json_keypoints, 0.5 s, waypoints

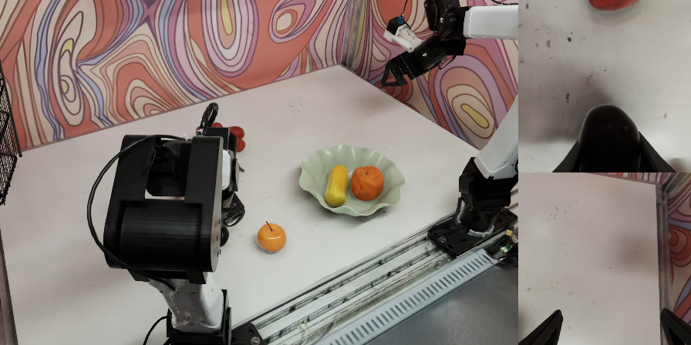R 367 -399 167, 65 0 -76, 13 -99 11, 94. L 248 181 40, 43 -6 -90, 10 -99 11, 42. Camera -301 385 659, 66 -38 -64, -50 -87 1
{"right": {"points": [289.8, -399.0, 258.4, 360.2, -342.8, 160.8, 374.6, -455.2, 172.9]}, "left": {"points": [196.6, 188.5, 148.2, 251.1, 150.7, 43.5, 245.1, 212.0, 36.6]}}

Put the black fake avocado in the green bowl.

{"right": {"points": [290.2, -400.1, 258.7, 359.5, -342.7, 160.8, 375.2, -455.8, 172.8]}, "left": {"points": [201.5, 142.6, 231.2, 248.6, 97.1, 126.7, 254.0, 153.6, 120.1]}}
